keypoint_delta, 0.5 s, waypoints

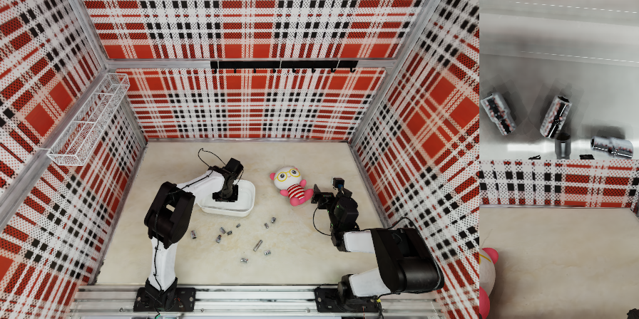R 358 770 492, 7 22 97, 100 -4 -6, 87. L -58 856 492, 0 97 23, 100 1 -5, 22. Camera 886, 0 77 64, 100 0 0

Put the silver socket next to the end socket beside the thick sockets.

R500500500 L543411430517504455513504500
